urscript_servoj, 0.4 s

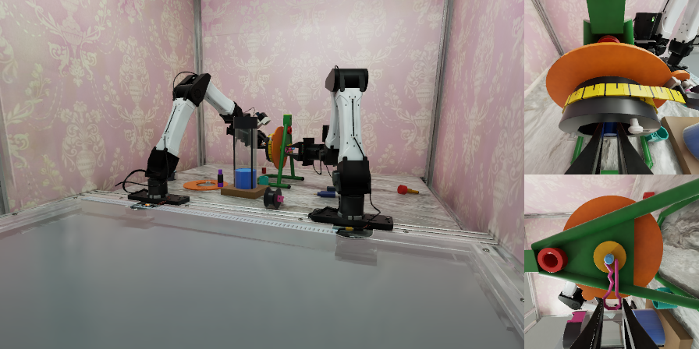R joints 19 108 32 79 -52 94, 327 -47 146, 32 95 -1, -5 0 -100, 23. L joints -13 119 91 -40 68 68, 396 53 153, -7 -93 -36, -100 8 -2, 16. Camera -796 -343 273, 92 33 -19, 34 -94 0
servoj([0.3378, 1.8845, 0.5507, 1.3741, -0.9047, 1.6400]) # right
rq_move(193) # right
servoj([-0.2212, 2.0811, 1.5921, -0.7046, 1.1811, 1.1949]) # left
rq_move(211) # left

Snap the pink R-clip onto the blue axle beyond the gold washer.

servoj([0.3472, 1.8775, 0.5205, 1.3842, -0.8878, 1.6394]) # right
rq_move(255) # right
rq_move(255) # left
